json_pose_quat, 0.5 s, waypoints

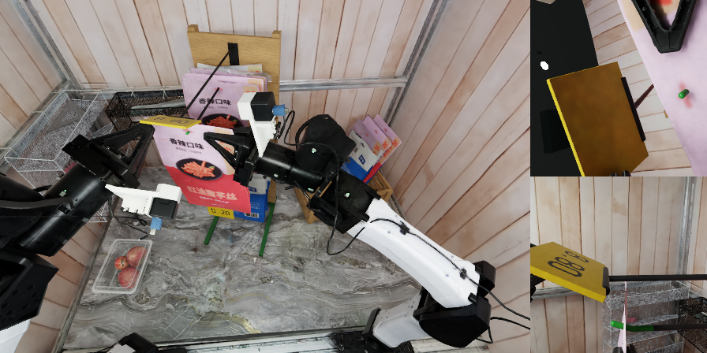R 252 57 575, 36 90 23, 93 -37 0, 3. L 222 148 617, 76 -61 22, 42 19 -89, 2. Camera -94 -9 858, 66 -4 -75, -8 -100 -1
{"right": {"position": [0.252, 0.057, 0.575], "rotation": [0.438, -0.513, -0.348, -0.651], "gripper": 0.003}, "left": {"position": [0.222, 0.148, 0.617], "rotation": [0.480, -0.147, 0.605, -0.618], "gripper": 0.002}}

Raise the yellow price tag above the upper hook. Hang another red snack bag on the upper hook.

{"right": {"position": [0.262, 0.050, 0.572], "rotation": [0.431, -0.520, -0.341, -0.654], "gripper": 0.001}}
